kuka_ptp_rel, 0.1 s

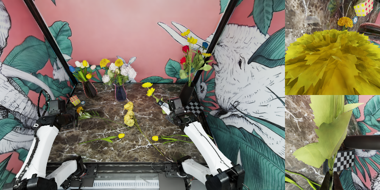R joints 19 63 57 -45 19 -38, 297 -257 213, 66 -12 -74, 55 -60 58, 5. L joints 12 58 55 -55 4 -87, 254 341 194, 53 3 -85, 84 10 53, 3. Camera -118 -53 882, 63 -2 -77, 0 -100 2

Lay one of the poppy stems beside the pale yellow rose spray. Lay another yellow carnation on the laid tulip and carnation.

R: PTP_REL {A1 0.27, A2 1.29, A3 -0.78, A4 -0.20, A5 0.33, A6 -0.70}
R: GRIP(0.7)
L: PTP_REL {A1 0.49, A2 1.73, A3 -0.85, A4 0.39, A5 0.98, A6 0.05}
L: GRIP(0.0)
